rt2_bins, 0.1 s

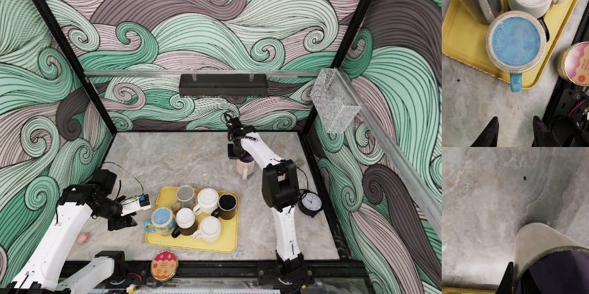R 467 -149 119, 31 -1 -95, 0 -100 1, 8. L 149 249 163, 10 -31 -94, -94 -33 1, 39. Camera -133 -67 898, 65 0 -76, 0 -100 0

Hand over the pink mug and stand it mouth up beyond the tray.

0 129 129 128 128 127 128 255 132 127 126 128 125 130 147
